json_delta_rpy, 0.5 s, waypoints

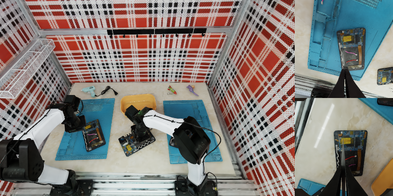R 227 -16 80, -4 20 -98, 86 50 6, 8. L 276 310 118, 15 6 -99, 34 -94 0, 0. Camera -135 -86 873, 65 2 -76, 1 -100 -2

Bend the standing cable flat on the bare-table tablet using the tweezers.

{"right": {"position": {"x": 42.2, "y": -6.9, "z": -5.5}, "rotation": {"roll": 12.1, "pitch": 11.5, "yaw": 2.1}, "grip": 0.00}, "left": {"rotation": {"roll": 0.0, "pitch": 0.0, "yaw": -0.1}}}
